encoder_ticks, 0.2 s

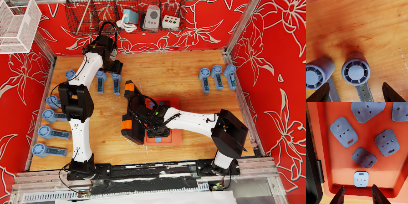R joints 61 101 70 -55 0 58, 159 -20 54, 3 4 -100, 5 -100 -4, 40. L joints -11 130 120 -59 -1 4, 518 210 108, 35 -5 -93, -23 -97 -3, 80. Camera -103 5 888, 47 -1 -88, -3 -100 0
2745,3202,2841,1422,2045,2709,40,1927,3528,3412,1372,2036,2091,80

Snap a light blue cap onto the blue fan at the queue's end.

2754,3214,2837,1402,2041,2711,39,1927,3528,3412,1372,2036,2091,81
